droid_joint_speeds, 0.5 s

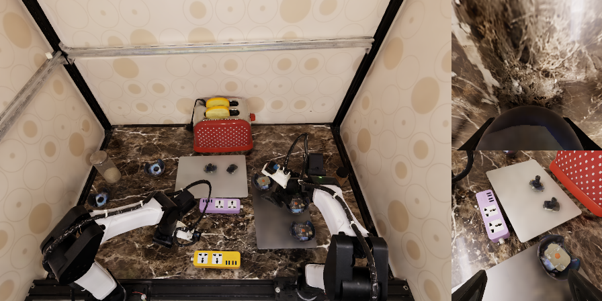R joints -5 76 48 -34 -45 -56, 305 -219 144, 41 66 -62, 86 -50 4, 86. L joints -47 97 53 -52 -11 61, 198 156 21, 6 21 -98, -96 29 0, 72. Camera -110 -72 903, 61 0 -79, -4 -100 -3

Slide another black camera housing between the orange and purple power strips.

[-0.08, -0.32, -0.39, 0.58, -0.23, 0.54, 0.06, -0.21, 0.35, 0.44, -0.13, 0.03, -0.22, 0.28]
